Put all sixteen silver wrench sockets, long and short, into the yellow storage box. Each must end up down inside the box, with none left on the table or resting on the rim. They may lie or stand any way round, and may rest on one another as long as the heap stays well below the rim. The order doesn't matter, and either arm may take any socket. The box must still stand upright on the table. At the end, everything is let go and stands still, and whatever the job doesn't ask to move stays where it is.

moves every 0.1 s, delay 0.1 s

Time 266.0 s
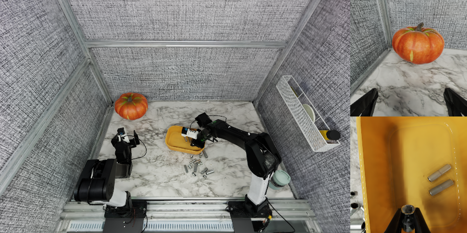C552 R531704358457590509528504596017 L435687368477518596597501523093

R484509519505493508490
R487506516505495507490
R489504512504496506490
R491503510503497505490
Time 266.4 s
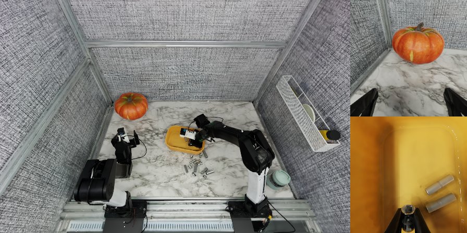C552 R529710362453588508522502597017 L435687368477518596597501523093

R493503507502498505490
R495505506501498504490
R496506505501499503490
R497508503500499503490
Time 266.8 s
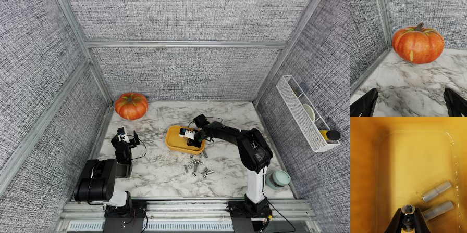C552 R527712364451587510521500598017 L435687368477518596597501523093

R497508501
R498505501
R497502501
R498500501
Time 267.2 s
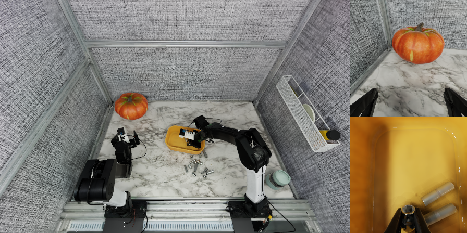C552 R527714364451586510520500598017 L435687368477518596597501523093

R498500501
hold
hold
hold
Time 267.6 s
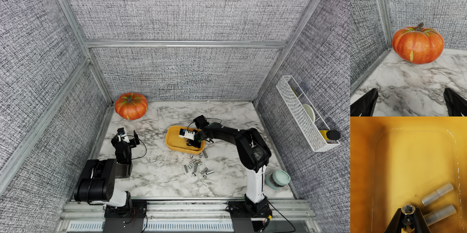C552 R527714364450586510520500598017 L435687368477518596597501523093

hold
hold
hold
hold
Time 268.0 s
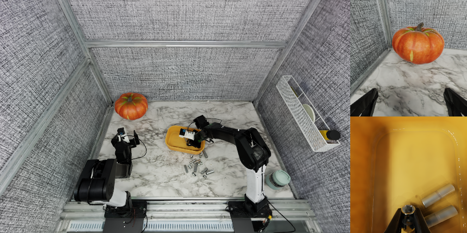C552 R527714364449585509520501598017 L435687368477518596597501523093

hold
R498491502500499499525
R496481504501499499525
R497467502501496498521
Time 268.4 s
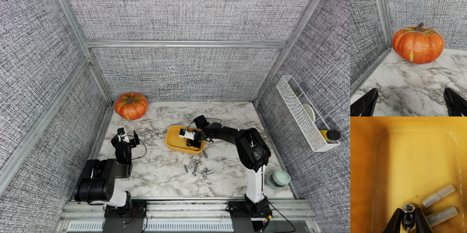C552 R526713364449585509519501598030 L435687368477518596597501523093

R499456498501494496500
R509450482500490494500
R518445468500487492500
R526451457500486491500
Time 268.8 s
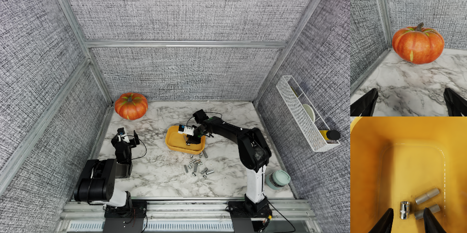C552 R527702364451587506512500599041 L435687368477518596597501523093

R528459455501486491500
R526472460501488492500
R529486457500488490500
R531495455499488489500
